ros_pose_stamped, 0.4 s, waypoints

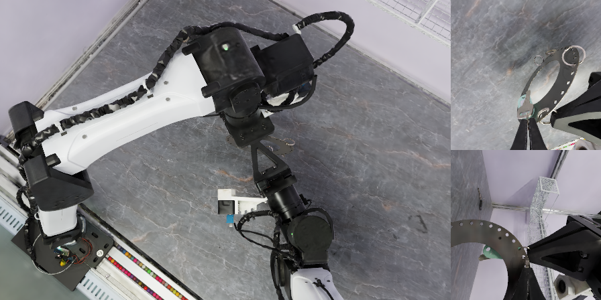R 345 61 170, 47 88 9, -16 -2 99, 2. L 361 97 189, 12 -7 -99, -49 -87 0, 2. Camera 169 7 769, 22 16 -96, 58 -81 0
right_pose: {position: {x: 0.3448, y: 0.0611, z: 0.1697}, orientation: {x: 0.122, y: 0.662, z: 0.704, w: 0.227}}
right_gripper: {position: 0.0015}
left_pose: {position: {x: 0.3610, y: 0.0974, z: 0.1886}, orientation: {x: 0.965, y: -0.251, z: 0.068, w: 0.019}}
left_gripper: {position: 0.0016}

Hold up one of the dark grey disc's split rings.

right_pose: {position: {x: 0.3448, y: 0.0611, z: 0.1697}, orientation: {x: 0.161, y: 0.638, z: 0.731, w: 0.181}}
right_gripper: {position: 0.0000}
left_pose: {position: {x: 0.3615, y: 0.1002, z: 0.1946}, orientation: {x: 0.967, y: -0.252, z: 0.048, w: 0.014}}
left_gripper: {position: 0.0000}
